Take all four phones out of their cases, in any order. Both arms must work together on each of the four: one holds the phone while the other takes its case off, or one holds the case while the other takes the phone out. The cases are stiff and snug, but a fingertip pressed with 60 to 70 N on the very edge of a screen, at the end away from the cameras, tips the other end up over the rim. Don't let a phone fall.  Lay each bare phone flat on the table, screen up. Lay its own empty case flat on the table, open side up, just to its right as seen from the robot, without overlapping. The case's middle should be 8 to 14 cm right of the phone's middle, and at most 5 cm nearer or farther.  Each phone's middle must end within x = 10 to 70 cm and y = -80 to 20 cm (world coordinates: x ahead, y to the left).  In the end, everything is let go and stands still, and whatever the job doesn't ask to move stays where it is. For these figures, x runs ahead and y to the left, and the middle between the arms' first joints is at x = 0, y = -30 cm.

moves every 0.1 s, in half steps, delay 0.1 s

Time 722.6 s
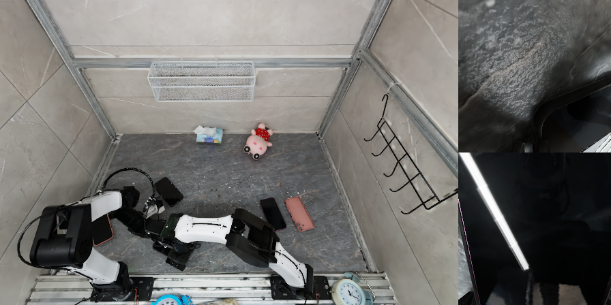C550 R462718308499600497540503592080 L429717323548585478578447466012

hold
R503494501 L500496500497498499500
R503486501 L500492500496496498500
R501484502 L500492493496496498500
R500482500 L502492487
R498478501 L501492481
R496476500498502501500 L502492476
R496474500 L502492471
R496476500 L502494476495498499500
R496476500 L502496480494498497500
R495478499 L502496483494498497500
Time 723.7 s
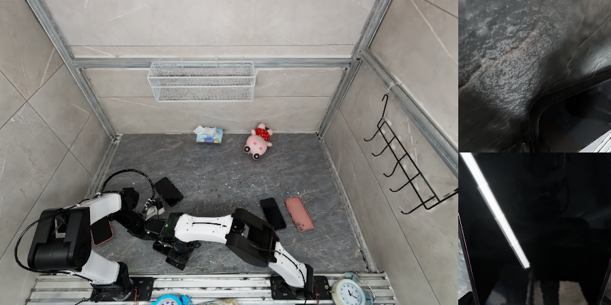C550 R462718308500600497540503591080 L429717321548585478578447466012

R495478499 L503496485494498497500
R495482499 L503496485494498497500
R499488498 L503496485494498497500
R501490497 L503496485494498497500
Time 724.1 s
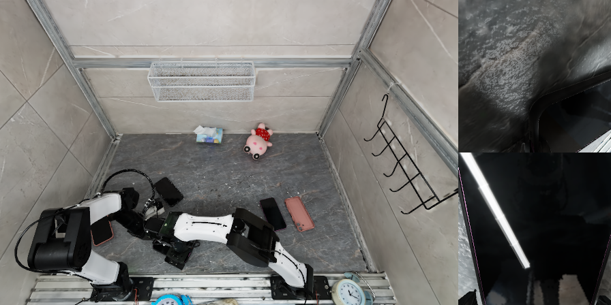C550 R461716308500600497540503591080 L429717321548585478578447466012

R499492498 L503496485495498499500
R497492499 L503496485
R496492500 L502496487
R496492500 L501496490
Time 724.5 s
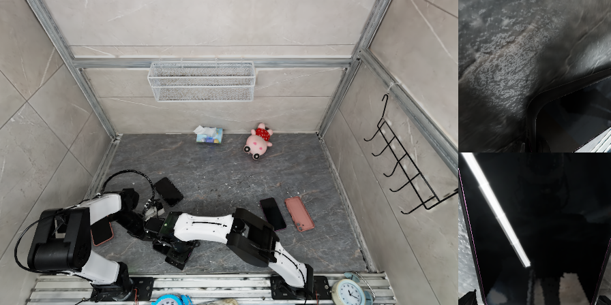C550 R462716308500600497541503591080 L429717320548584477578446467012

R496492500 L501496497
R497492499
R498494501 L499496505
R497494499 L500498507
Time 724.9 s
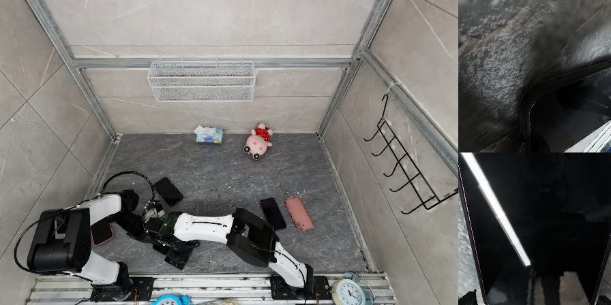C550 R461716308500600497541503591080 L429716318549584475577446468012

R497494499 L500498507
R497494499 L500500507
R498494501 L500500507
R498494501 L500500507
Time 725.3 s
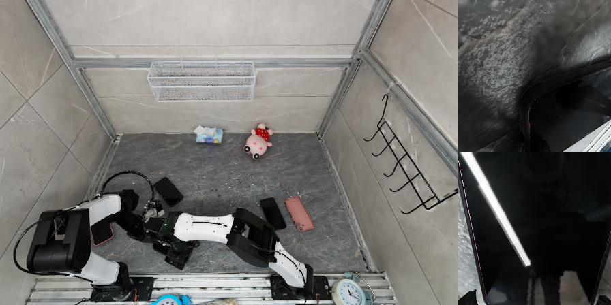C550 R461716308500600497541503591080 L429716318549584475578446468012

L500500507
L500500507
L500500507
L500500507
L501500506
L500500504
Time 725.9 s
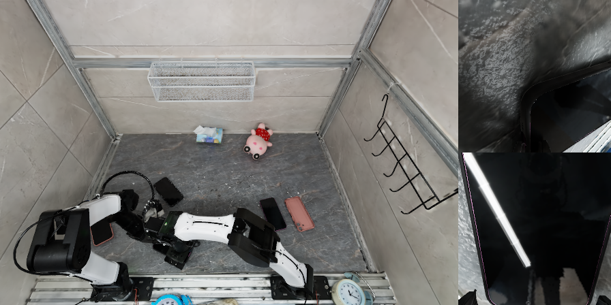C550 R461715308499600497541503591080 L429716319549584476578446468013

L500500504
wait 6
R504502500 L502500499
R509502499 L503500498
R511504498 L503502498
R512504497 L505504497
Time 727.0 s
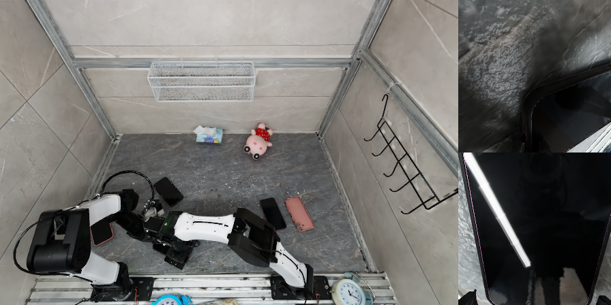C550 R461715308499600497541503591080 L429716319549584477578446468013

R511506498 L505506497
R508508498 L506508494
R510508497 L507514491499502498500
R508506498 L509520488
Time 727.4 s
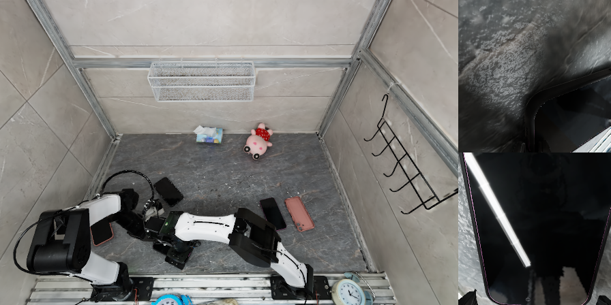C550 R462715308499600497541503591080 L429716320549585478578447468013

R504504500 L509522483496504498500
L508526482497506499500
L508532482497506499500
L507538480497508499500
